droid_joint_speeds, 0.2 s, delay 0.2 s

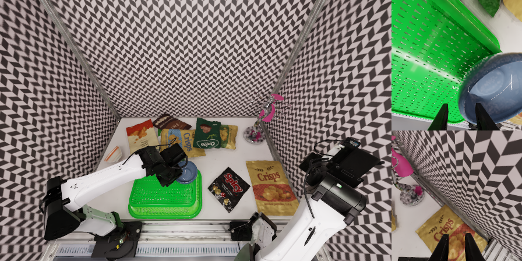R joints -48 50 75 -60 -2 -1, 171 -483 345, 56 -58 -59, -72 -70 0, 18. L joints -54 90 76 -65 0 -90, 193 48 156, 12 -17 -98, 59 -78 20, 33. Camera -45 -55 793, 64 1 -77, 0 -100 -1

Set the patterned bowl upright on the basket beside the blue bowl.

[0.00, 0.00, 0.00, 0.00, 0.00, 0.00, 0.79, 0.94, 0.25, 0.24, -0.50, 0.04, 1.11, 0.61]
